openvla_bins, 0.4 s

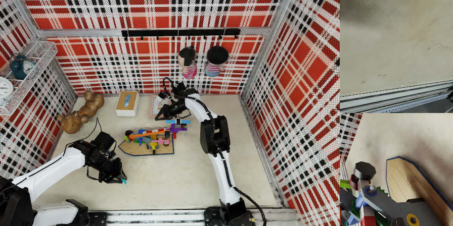R -65 29 932, -83 45 32, 41 11 91, 0. L -205 288 779, 49 67 55, 83 -56 -5, 19. Camera 879, -1 -64 -77

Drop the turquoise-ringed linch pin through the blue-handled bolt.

128 128 128 128 128 128 0 131 112 121 150 154 128 0
